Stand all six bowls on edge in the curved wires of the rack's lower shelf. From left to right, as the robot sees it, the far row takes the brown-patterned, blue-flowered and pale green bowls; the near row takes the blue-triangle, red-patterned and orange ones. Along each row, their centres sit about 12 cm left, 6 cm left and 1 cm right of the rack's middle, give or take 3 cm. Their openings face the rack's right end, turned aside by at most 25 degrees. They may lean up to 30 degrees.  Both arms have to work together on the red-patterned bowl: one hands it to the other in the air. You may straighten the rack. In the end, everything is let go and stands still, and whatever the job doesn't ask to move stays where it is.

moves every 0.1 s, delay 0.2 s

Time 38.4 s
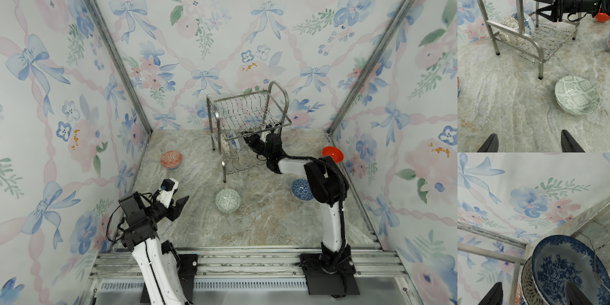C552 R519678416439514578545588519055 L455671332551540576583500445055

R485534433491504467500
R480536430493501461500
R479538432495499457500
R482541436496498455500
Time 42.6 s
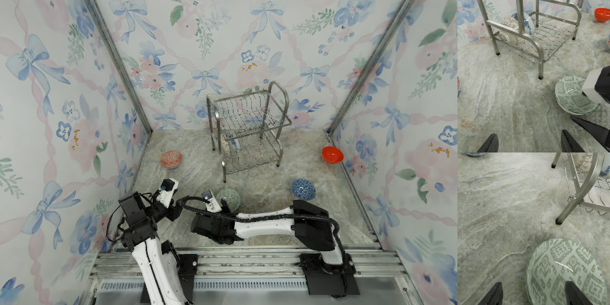C552 R486698335485554583591474534055 L455671332551540576583500445055

R502545521498499495500
R504538514497498495500
R505533510497498495500
R504527507497499495500
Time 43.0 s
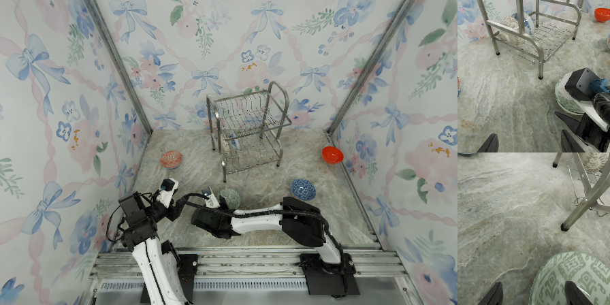C552 R484705342486553584591474532055 L455671332551540576583500445055

R504524505497499495500
R504523503496499495500
R504522503496499496500
R504521503497499496460
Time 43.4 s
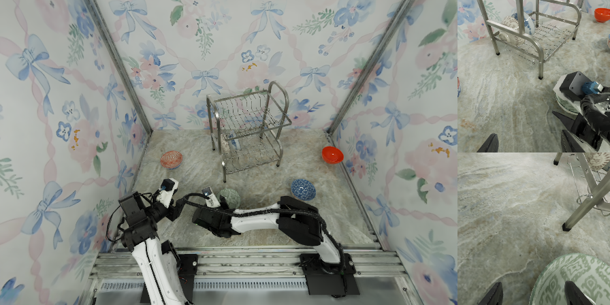C552 R484707343486553584591473532055 L455671332551540576583500445055

R504521503497499496460
R504519502497499496463
R503513500498499497484
R502508499498499498490
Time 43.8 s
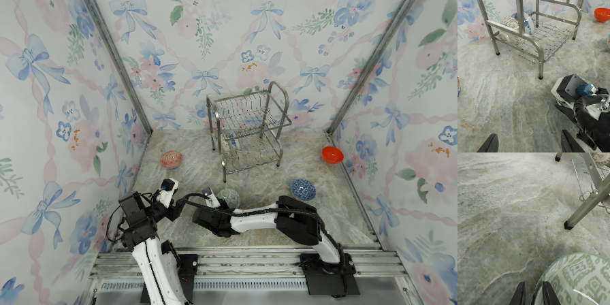C552 R485710344487554583590472533014 L455671332551540576583500445055

R503508499498500498490
R503508499498500499490
R502495498
R502482496
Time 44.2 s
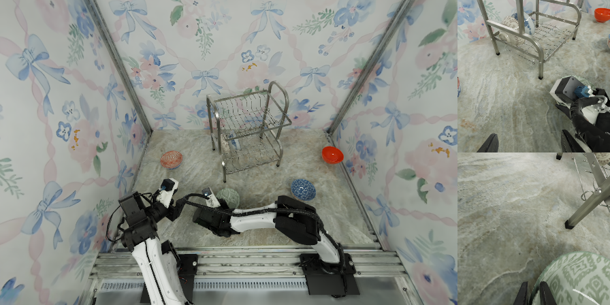C552 R485710344487554583590471533011 L455671332551540576583500445055

R500471500501500505490
R498460504505500512490
R502446513509500519490
R504432523512501524490
R509417536516503529490
R510403546520504534490
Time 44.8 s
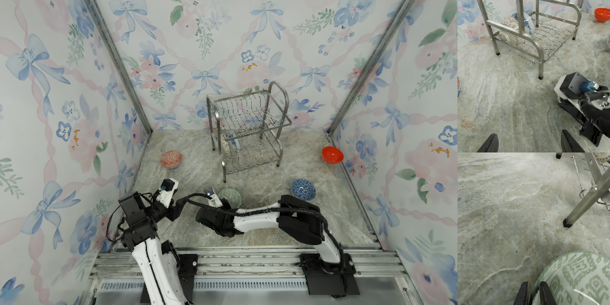C552 R487710344484554582590475534011 L455671332551540576583500445055

R514401546521504535490
R515404544521503534490
R514413537520503530490
R512420532519502527490
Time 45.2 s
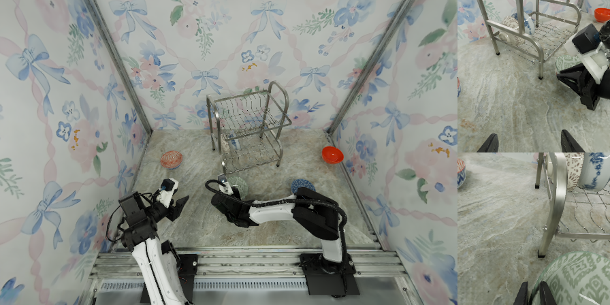C552 R495698357478542588595490529011 L455671332551540576583500445055

R511431526516502523490
R511438521514502520490
R506442513512502517490
R500445506511501515490
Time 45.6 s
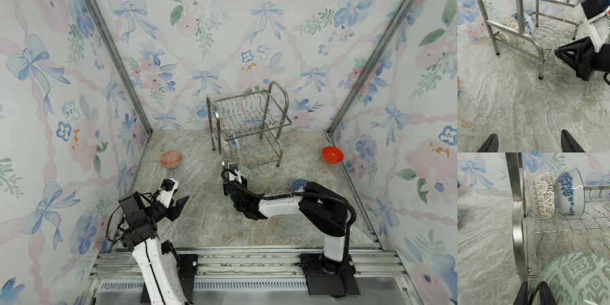C552 R502690368475530592597502526011 L455671332551540576583500445055

R496446502510501514490
R496448501510501513490
R497450500509501512490
R497450500509501512490
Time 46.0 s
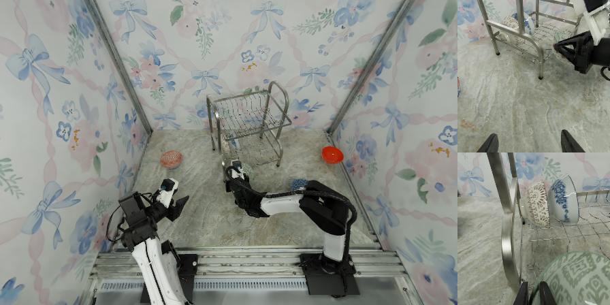C552 R503688370474528593597505525011 L455671332551540576583500445055

R498454501508501511490
R499464501506502509490
R499480501504502505490
R499493501
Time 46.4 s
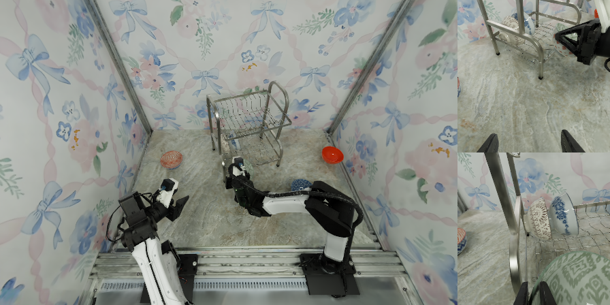C552 R503679370473520594596511526011 L455671332551540576583500445055

R498499500
R497501500
R497501499
R497503499
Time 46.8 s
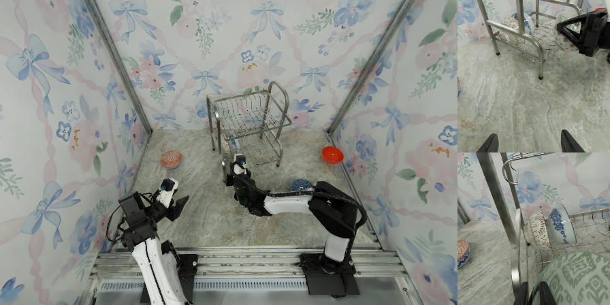C552 R503675371474517595596513524011 L455671332551540576583500445055

R498505499
R499505500
R500505500
R500505500
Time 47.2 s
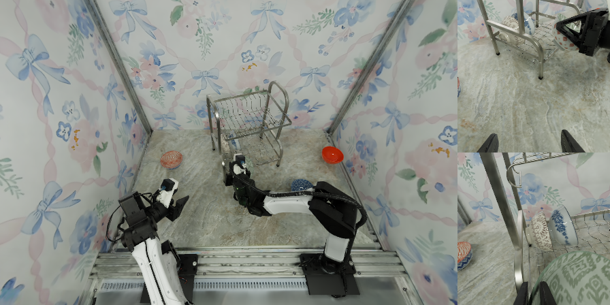C552 R503675371474516595596514524011 L455671332551540576583500445055

R500505500
R500505500
R500505500
R500505500
R500505500
R500504500
R500504500
R500502500
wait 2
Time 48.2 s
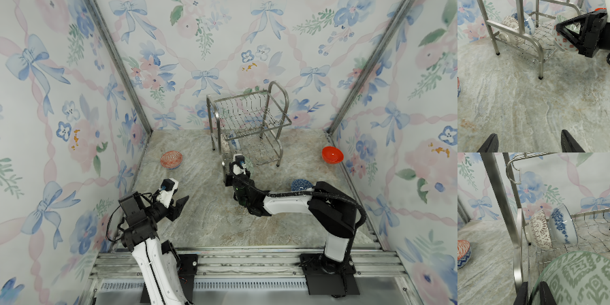C552 R503676371474517595596513524011 L455671332551540576583500445055

hold
R503491514505497508490
R507483528509496517490
R515481543513495523490
R525482551515496525490
R528487550515495526490
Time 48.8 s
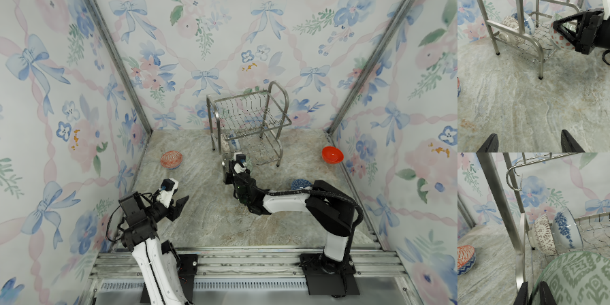C552 R503674375471512595595519527011 L455671332551540576583500445055

R527489546515493527490
R525491543515491527490
R523490543515490528490
R519486540514489527490
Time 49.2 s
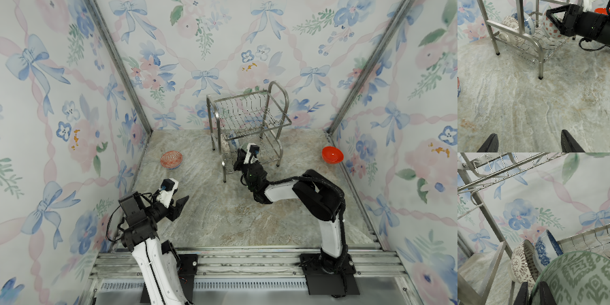C552 R514677393472497596590534527011 L455671332551540576583500445055

R515483535513489525490
R508482528511488522490
R503483524509487520490
R497485522506485517490
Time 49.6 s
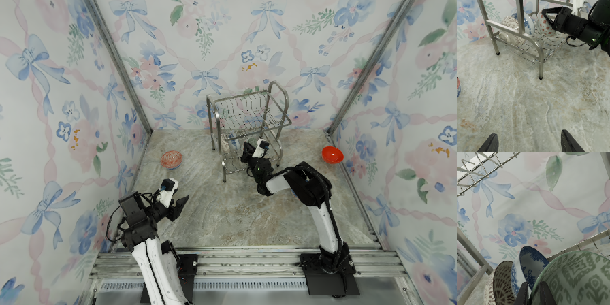C552 R522682409471485594581549533011 L455671332551540576583500445055

R495488521503484516490
R492489521500482514490
R489492521497480513490
R488496519494480511490
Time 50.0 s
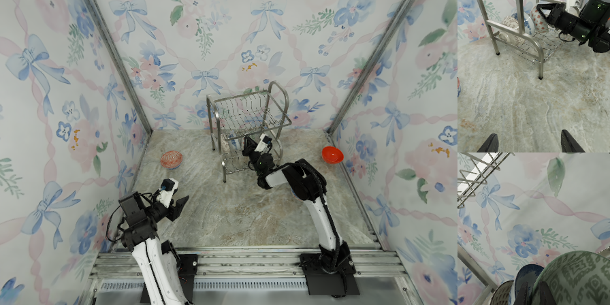C552 R522680417465477591568560542011 L455671332551540576583500445055

R489499516492480509490
R490502512491480507490
R492503510491480507490
R494503508491481507490
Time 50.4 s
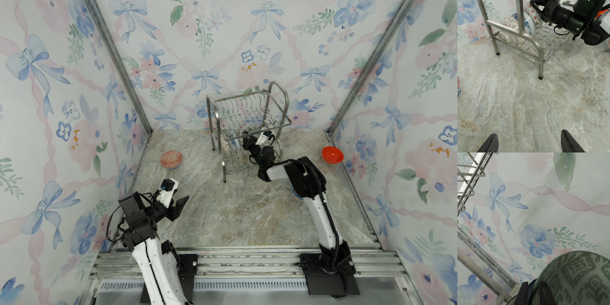C552 R519678424453476585555568549011 L455671332551540576583500445055

R496504507490482507490
R497503505490482506490
R498502504490482506490
R500501503490484506490
